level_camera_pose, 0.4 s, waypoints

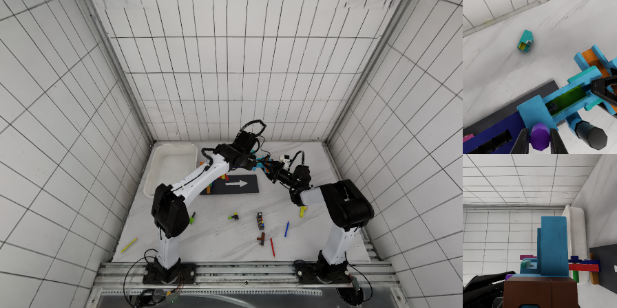R 151 712 539, -80 0 59, -1 100 -1, 29. L 66 660 525, 27 78 57, 90 1 -43, 15. Camera 893, 0 76 65, 100 0 0
R538678385420500559499600499029 L517665381527578557590501457015

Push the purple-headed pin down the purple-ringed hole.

R538678385420499560499600500049 L517666381526578556590501457000
